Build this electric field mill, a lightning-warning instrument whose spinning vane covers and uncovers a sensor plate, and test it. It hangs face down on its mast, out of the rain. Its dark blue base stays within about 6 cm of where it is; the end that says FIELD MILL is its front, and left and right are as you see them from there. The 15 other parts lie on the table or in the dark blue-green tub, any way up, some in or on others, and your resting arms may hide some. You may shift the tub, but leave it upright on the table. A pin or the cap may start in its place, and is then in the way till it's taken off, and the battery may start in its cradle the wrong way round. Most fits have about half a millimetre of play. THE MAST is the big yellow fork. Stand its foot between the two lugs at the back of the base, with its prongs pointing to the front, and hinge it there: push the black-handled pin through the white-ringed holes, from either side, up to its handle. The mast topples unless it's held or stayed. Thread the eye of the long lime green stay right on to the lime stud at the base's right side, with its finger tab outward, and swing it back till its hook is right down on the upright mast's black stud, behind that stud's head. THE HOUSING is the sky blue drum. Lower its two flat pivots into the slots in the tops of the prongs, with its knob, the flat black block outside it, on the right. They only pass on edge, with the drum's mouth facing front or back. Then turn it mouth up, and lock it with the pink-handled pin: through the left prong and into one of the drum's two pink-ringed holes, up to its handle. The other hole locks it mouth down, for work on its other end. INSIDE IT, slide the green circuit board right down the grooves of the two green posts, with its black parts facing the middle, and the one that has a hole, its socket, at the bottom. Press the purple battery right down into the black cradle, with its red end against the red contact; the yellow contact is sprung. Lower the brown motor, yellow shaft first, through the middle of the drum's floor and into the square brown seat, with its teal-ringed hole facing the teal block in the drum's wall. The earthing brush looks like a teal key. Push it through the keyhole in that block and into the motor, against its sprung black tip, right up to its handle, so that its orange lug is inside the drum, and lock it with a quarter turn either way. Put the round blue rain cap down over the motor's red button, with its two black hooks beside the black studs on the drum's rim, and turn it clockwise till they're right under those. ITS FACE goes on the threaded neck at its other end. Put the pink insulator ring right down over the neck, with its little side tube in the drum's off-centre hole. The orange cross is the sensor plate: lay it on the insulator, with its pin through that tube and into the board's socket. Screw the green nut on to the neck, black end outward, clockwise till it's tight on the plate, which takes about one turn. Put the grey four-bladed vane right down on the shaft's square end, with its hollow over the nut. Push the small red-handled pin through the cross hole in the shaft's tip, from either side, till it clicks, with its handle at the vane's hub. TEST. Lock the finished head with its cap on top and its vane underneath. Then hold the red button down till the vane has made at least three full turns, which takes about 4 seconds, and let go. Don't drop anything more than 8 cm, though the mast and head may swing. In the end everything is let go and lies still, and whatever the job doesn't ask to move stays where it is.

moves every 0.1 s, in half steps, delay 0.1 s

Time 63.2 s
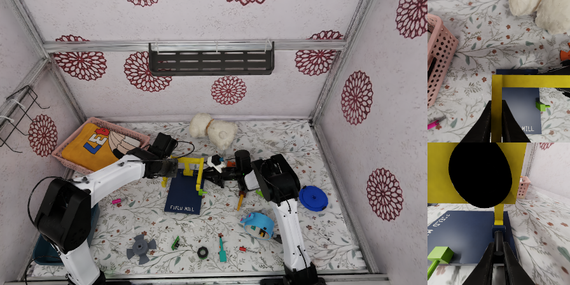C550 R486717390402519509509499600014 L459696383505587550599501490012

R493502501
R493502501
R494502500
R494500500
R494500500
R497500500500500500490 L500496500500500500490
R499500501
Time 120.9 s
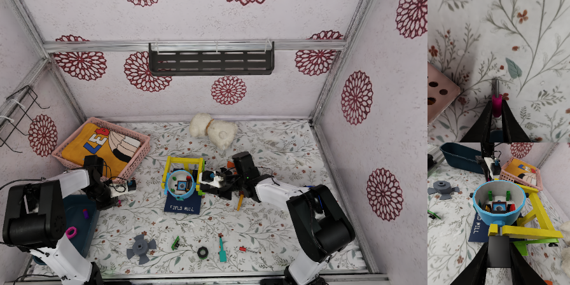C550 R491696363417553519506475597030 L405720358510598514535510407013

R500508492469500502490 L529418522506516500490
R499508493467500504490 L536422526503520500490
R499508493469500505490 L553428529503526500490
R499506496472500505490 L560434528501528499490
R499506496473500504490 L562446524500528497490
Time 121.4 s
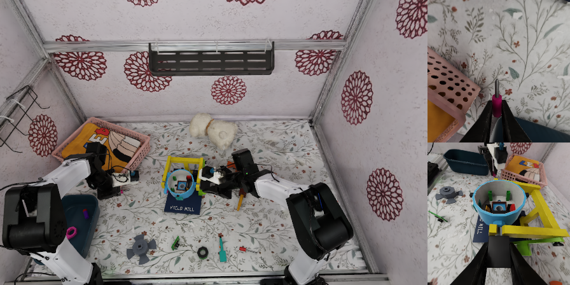C550 R491696363417554514507486599030 L412707365511598517524514404013

R499506496477500502490 L565454521497528497490
R499508496482500504490 L569456517497528497490
R500508497484498504490 L569456517499528496490
R500506497486498503490 L572454517500528494490
R500506497486498503490 L566456514500526494490
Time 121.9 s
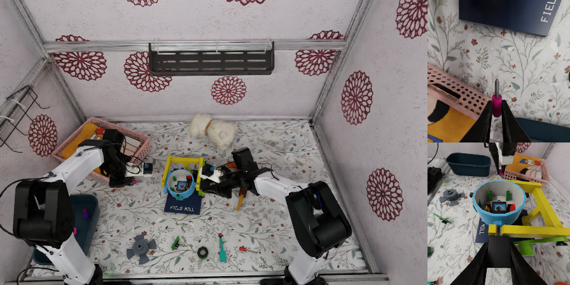C550 R491696362417554511507491599030 L426700370513598515508514401013

R497506497490500501490 L562460513500522494490
R497506497493500501490 L544470505499516496490
R499506499 L535474505502514496490
R499504499 L531478506502512496490
L534478509503512494490
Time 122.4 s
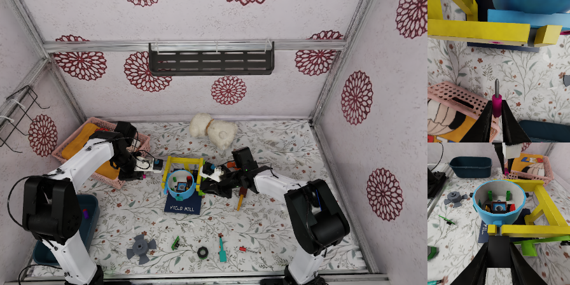C550 R491696362416554508507496600030 L434696372515598514498515401013

L534478512506510494490
L525480509503508494490
L523486506503506494490
L520492506502506496490
L520496500502506496490
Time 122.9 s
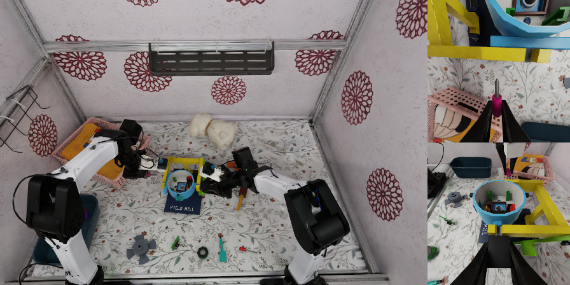C550 R491696362416554508507497600030 L438695373516598515495516401013

L521500499500506494490
L517500500
L513500502
L510500502
L508500500
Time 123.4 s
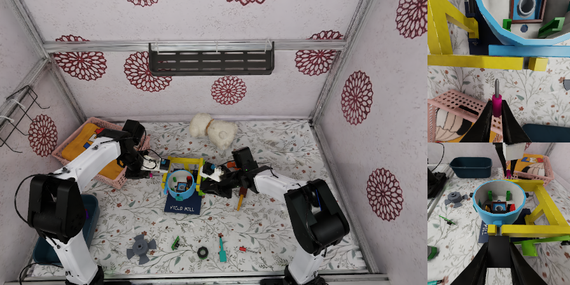C550 R491696362416554508507497600030 L440695373516598515493516402013

L510498499
L510498499
L507498499
L506498500
hold
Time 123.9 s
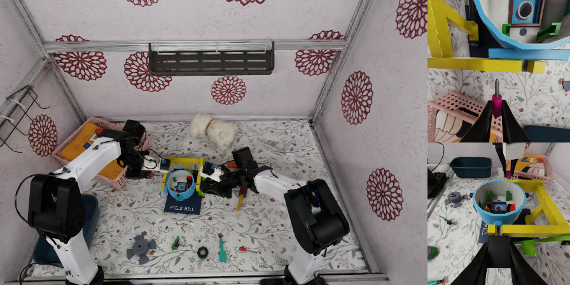C550 R491696362416554508507497600030 L441695373518597514493516402013

hold
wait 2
L504500502
L511500500
L511500500
L510500502
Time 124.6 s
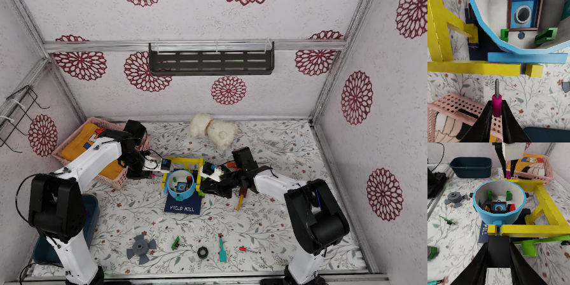C550 R491696362416554508507497600030 L442695372519597514491516402013

L507500502
L504500504
L503498503
L500498503
L498496504
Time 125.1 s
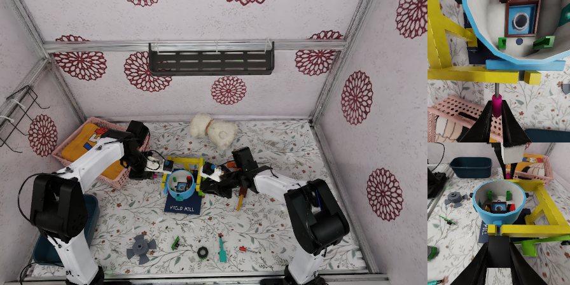C550 R491696362416554508507497600030 L443696372519597514491516402013

L498496504
L498496504
L498496504
L498496504
L498496504
L498496504
L499498501
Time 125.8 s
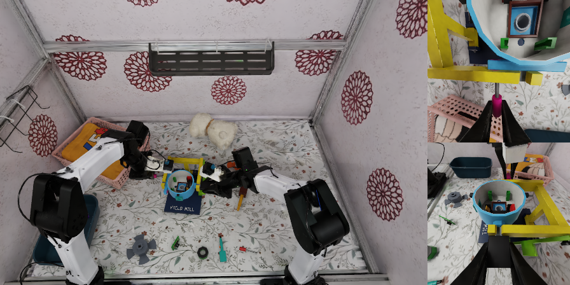C550 R491696362416554508507497600030 L443695373519597514492516402013

L499498501
hold
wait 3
L503498500
L507498502
L508498500
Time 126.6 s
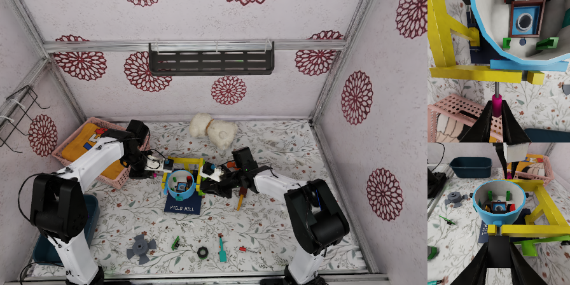C550 R491696362416554508507497600030 L444695373519597515492517402013

L509500497
L507502496
L507502496
L509500497
L507500499
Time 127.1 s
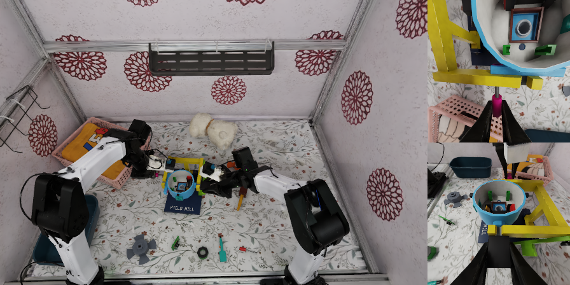C550 R491696362416554508507496600030 L445695373518597515492517402013

L504500499
hold
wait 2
L507500499500500500508
L513500499
L518500499
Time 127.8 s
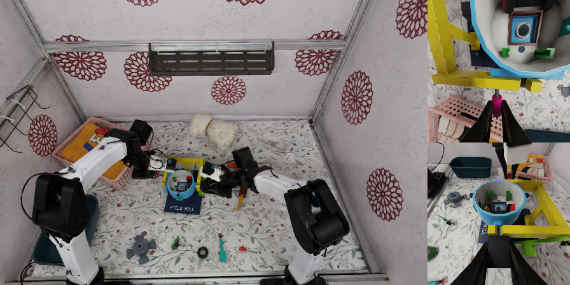C550 R491696362416554508507496600030 L446695373518597515492516402014

L518500499
L514500500
L513500499
L514500500
L514500500
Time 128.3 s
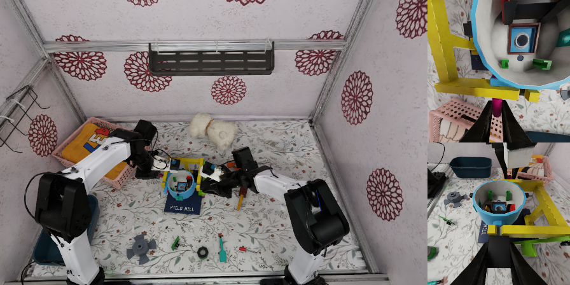C550 R491696362416554508507496600030 L449695373518597515492516402014

L518500499
L520500498
L516500499
L510500499
L510500499
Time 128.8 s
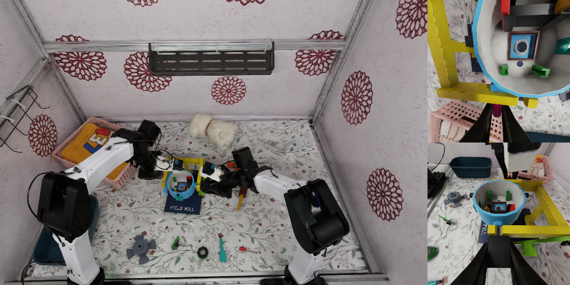C550 R491696362416554508507496600030 L451695372517597515493516402014

L509500497
L509502497
L509502497
L509502497
L507502499
L507502499
L507500499
L507500499
L507500499
L504500499
L504500499
L504500499
L504500499
L504500499
L504500499
L504500499
L504500499
L504500499
L504500499
L504500499
L504500499
L504500499
L504500499
L504500499499502499490
R501502501 L504500499
R501502501500500500521 L504500499499502499521
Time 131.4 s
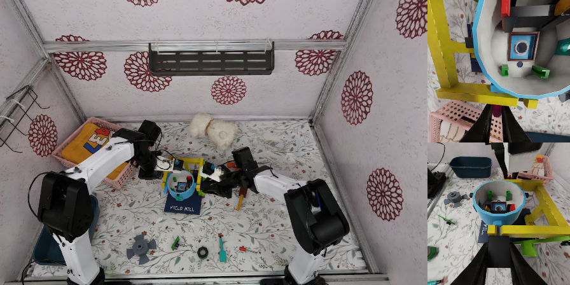C550 R491696362416554508507496600030 L451695372517598514493516401013

R500500500500500500521 L504500499500500497521
R500502500499500499515 L500500503501500501517
R500504497 L489500503
R503504497 L489500503
R503504497 L489500503
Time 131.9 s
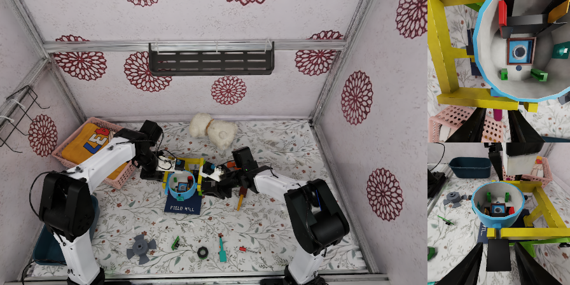C550 R491696363416554509507495600049 L453695372519597513492515402033

R503504497 L489500503
R500504497 L489500503
L489500503
L490500501
L490500501
L490500501
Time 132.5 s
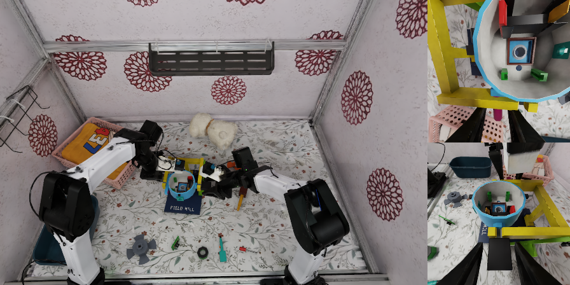C550 R491696362416554508507497600049 L453695372519597514492515402033

L490500501
L490500501
L493500501
L493500501
L493500501
L496498501
L496498501
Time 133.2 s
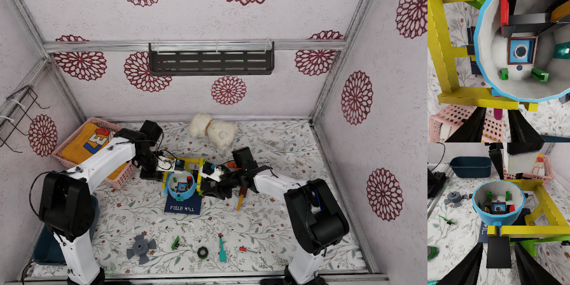C550 R491696362416554508507497600049 L453695372518597514492516402033

L496498501
hold
hold
R520488498 L480480497500498500500
R538476497 L463462494499496501500
R555462494501508501500 L471436478497486500512
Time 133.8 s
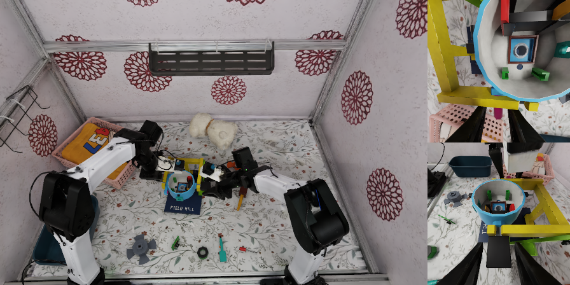C550 R493697362417556508508498600049 L451695372517598513492514401033

R565444493506516506500 L484412469497478500512
R548444487507514507500 L496416465499480499506
R534466481504516507500 L509436458499478499500
R524488479498518507500 L518462452494476500500
R523496481497524508500 L527474450493472498500
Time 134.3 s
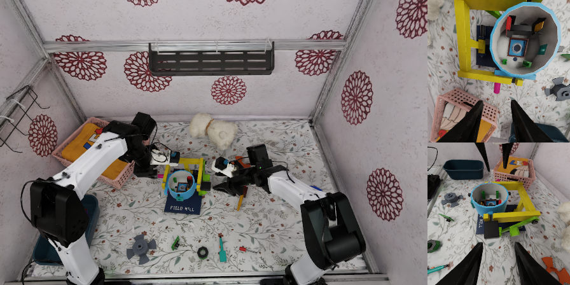C550 R502690363417553518518495598049 L451683368516598516505515401045

R524488491501528510500 L528476451493468498500
R523478498505528511500 L524482452496466498500
R521476502507528513500 L521488452496466498500
R523478500507528513500 L519496451496466498500
R521480499507528516500 L521498455497466497500
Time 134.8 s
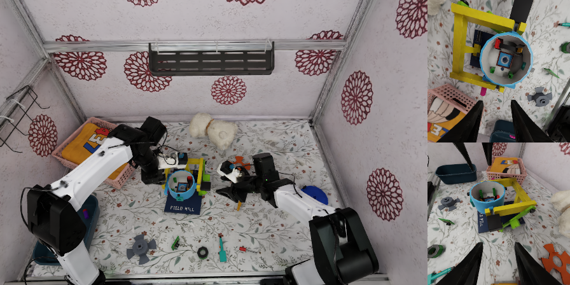C550 R506689360419550530533497594049 L458680360514598515522512403045

R521478499507526516500 L518502455497464497500
R520476500507524516500 L516502456499464496500
R520476500508524514500 L516502459502464496500
R521476499508522514500 L519502462503466494500
R524484488507522516500 L524506450502460493500
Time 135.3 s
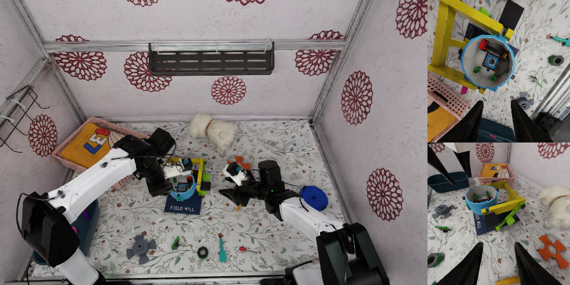C550 R509688359421544542546498589049 L462682351511598514540509409045

R529490481505522517500 L527512438502452493500
R523492484505518514500 L518508452502460493500
R514488495507512510500 L517508451503456492500
R506484503508508506500 L517512448504452490500
R506488503507506504500 L514520434503446489500
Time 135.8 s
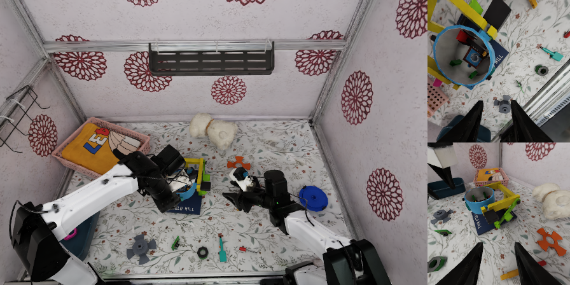C550 R512688357422540548553501585049 L467685339510598516560507420045

R504490499506504503500 L517522428503444486500
R504492499506502503500 L515526438506440480500
R503492497 L518530447509440478500
R501496499 L512542455507450482500
L508546465507460485500
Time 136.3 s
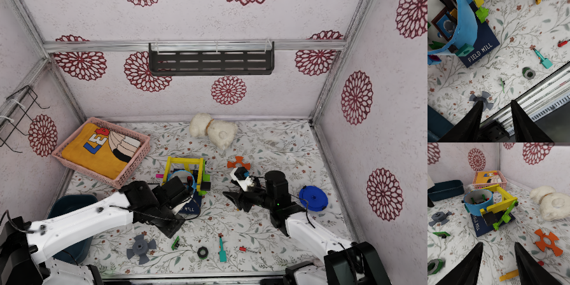C550 R513687357422537550554500584049 L470692323512597519580502440045

L502544476506470489500
L502536482506478489500
L506518494507484490500
L503516500506488494500
L498516504506492497500
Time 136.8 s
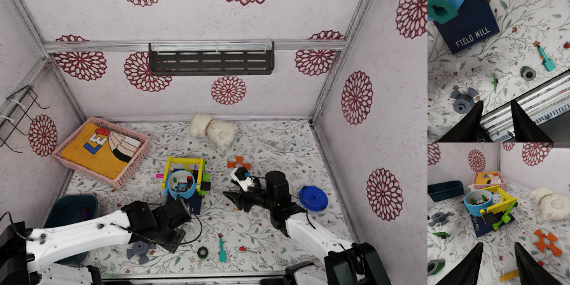C550 R513686357422537551554499584049 L470700318514597521587498451045

L493522501504496502500
L489524500
L492520500
L492520500503498503500
L492518500
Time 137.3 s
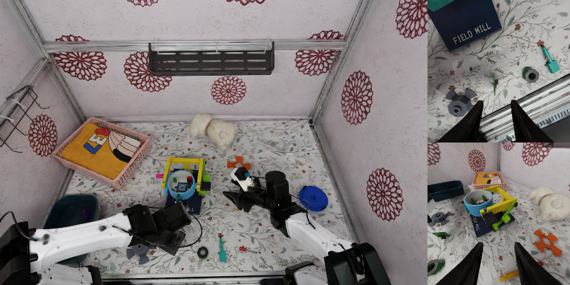C550 R513686357422537551554499584049 L469703317513597521588499452045

L493518501
L493516501
L494510503
L496508501
L494508503
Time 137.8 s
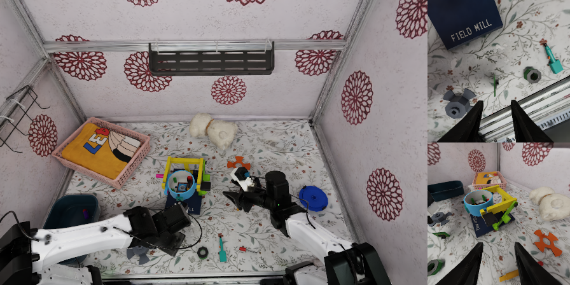C550 R513686357422537551554499584049 L469705317513597521588498453045

L493508501
L493508501
L493506501
L496502501
hold
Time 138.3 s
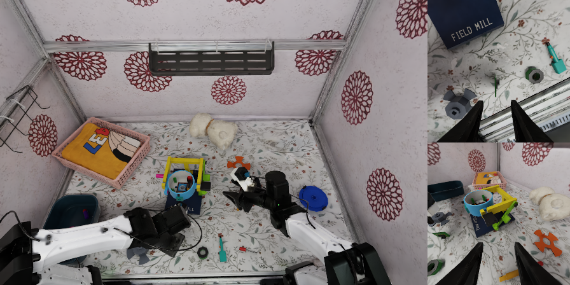C550 R513686357422537551554499584049 L468706317512597522588500453045

hold
hold
hold
L500516506500498503500
L497530511501496504500
L497536514501496504500
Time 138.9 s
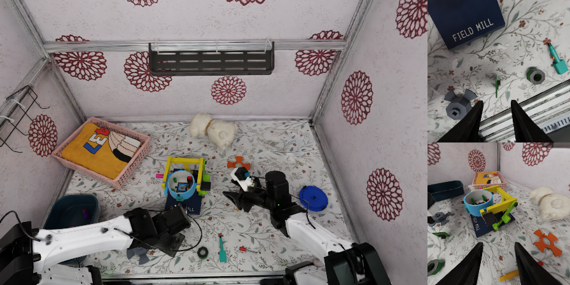C550 R513686357422537551554499584049 L468707317511597523588501453045

L500536514
L507528513
L508524514
L505518511
L503516511
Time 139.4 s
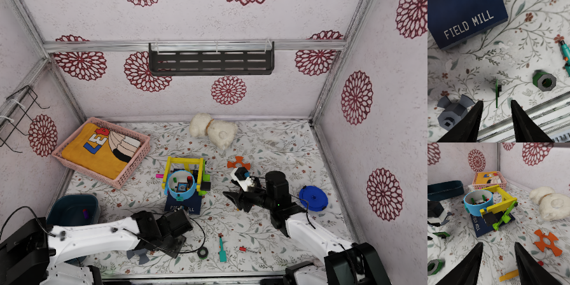C550 R513686357422537551554499584049 L468713318510597523588502453045

L503516511
L500518511
L497520508
L497520508
L497516506
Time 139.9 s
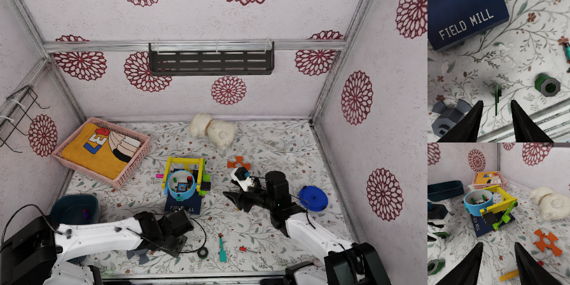C550 R513686357422537551554499584049 L469715319510597523589502454045

L498510507
L498506507
L497506506
L497506506
L496506504
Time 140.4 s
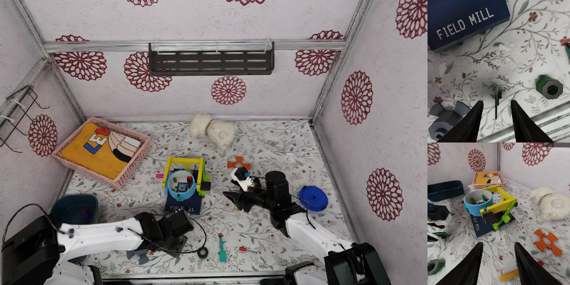C550 R513686357422537551554499584049 L469716319510597523589501455045

L497504503
hold
hold
hold
L500500500500500500460
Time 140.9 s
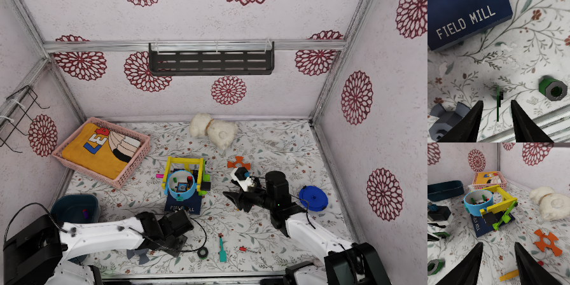C550 R513686357422537551554499584049 L469717320509597523589502454045

L500500500500500500460
L500500500500500500476
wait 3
L500468497
L499438496497500503498
L508402514497496500498
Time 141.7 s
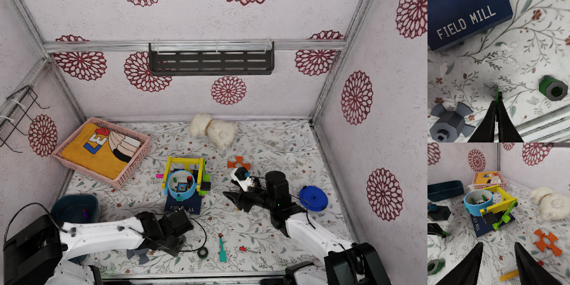C550 R513686357422537551554499584049 L468715320507597522589504454002

L513380531499492499498
L509378544499488499498
L498388541496486504498
L486398541493484507498
L481404541491484508498
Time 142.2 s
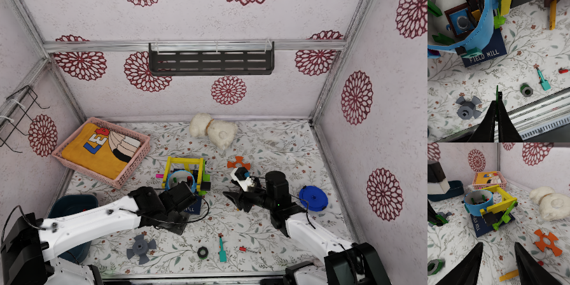C550 R513686357422537551554500584049 L473691331510596526593501463002

L480406555494482503498
L485406565500480497498
L483436572500480497498
L482462570499480499498
L482484565497482500498
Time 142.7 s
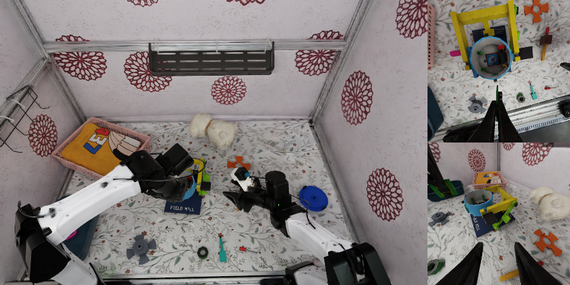C550 R513686357422537551554499584049 L471674348508595530597499478002

L484496568499484499498
L489498566502486496498
L492498561504486493498
L499494545504492493498
L505500534504494493498
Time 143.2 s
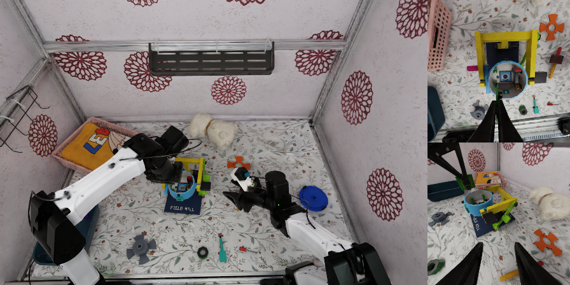C550 R513686357422537551554500584049 L466677360503596529599500489002

L506504530504496493498
L507510527504496493498
L505510523503498494498
L505514511
L506520503
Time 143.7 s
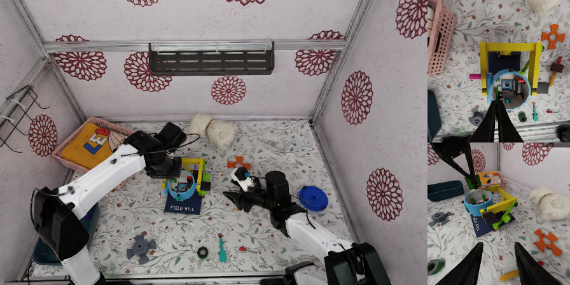C550 R513687357422537551554500584049 L465678365504595531600499492002

L506522497499500499498
L504518496
L506514497499500499498
L506510497
L507502499
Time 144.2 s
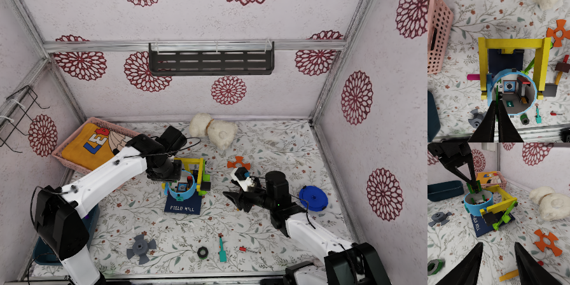C550 R513687357422537551554500584049 L465682364503595530600500492002

L507502499
L507502499
L507502499
L507502499
L506502497
L504502499
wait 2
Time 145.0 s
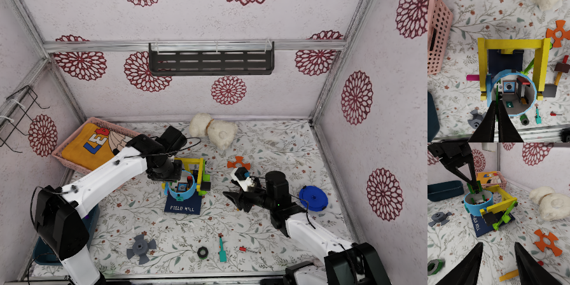C550 R513687357422537551554500584049 L465682365503595530600499492002

hold
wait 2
L501506499
L503512497
L504516496
L506514497
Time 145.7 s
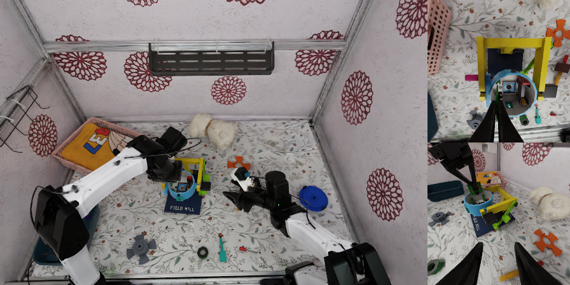C550 R513687357422537551554500584049 L465684364503596529600499493002

L507510499
L506506500
L506502500
hold
hold
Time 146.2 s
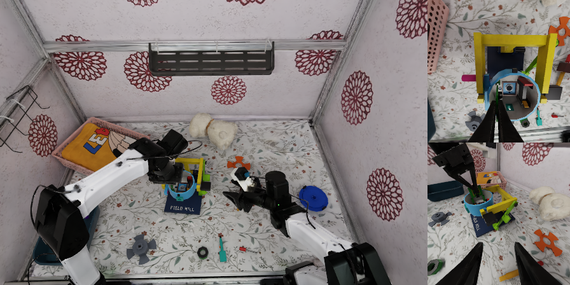C550 R513687357422537551554500584049 L465685364503596529600499493002

hold
hold
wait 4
L499502501
L500504503
L499508501
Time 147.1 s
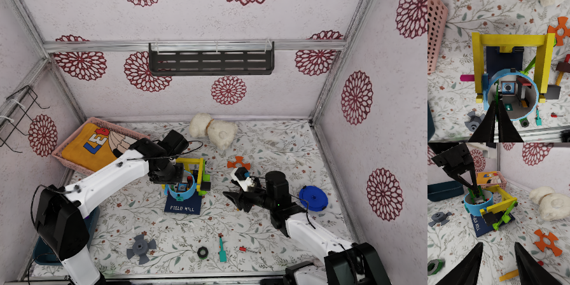C550 R513687357422537551554500584049 L466685364504595530600498492002

L499510501
L497516500
L497516500
L499520501
L500500500
